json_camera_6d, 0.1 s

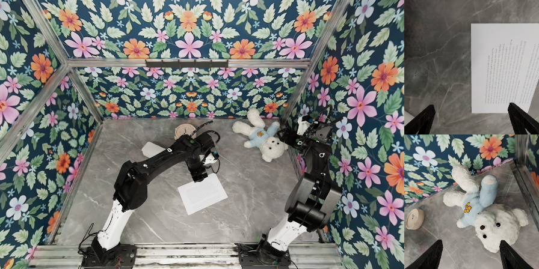R 387 7 917, -24 -25 94, 87 38 32, 71. L -26 176 928, 9 56 82, 41 73 -54, 91. Camera 935, 1 -61 -79
{"right": {"position": [0.387, 0.007, 0.917], "rotation": [0.433, -0.893, -0.125, 0.869, 0.377, 0.321], "gripper": 0.071}, "left": {"position": [-0.026, 0.176, 0.928], "rotation": [0.906, -0.389, 0.168, 0.415, 0.730, -0.543], "gripper": 0.091}}

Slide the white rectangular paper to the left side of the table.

{"right": {"position": [0.387, 0.007, 0.917], "rotation": [0.432, -0.893, -0.126, 0.869, 0.376, 0.321], "gripper": 0.072}, "left": {"position": [-0.021, 0.179, 0.931], "rotation": [0.910, -0.387, 0.149, 0.400, 0.726, -0.560], "gripper": 0.092}}
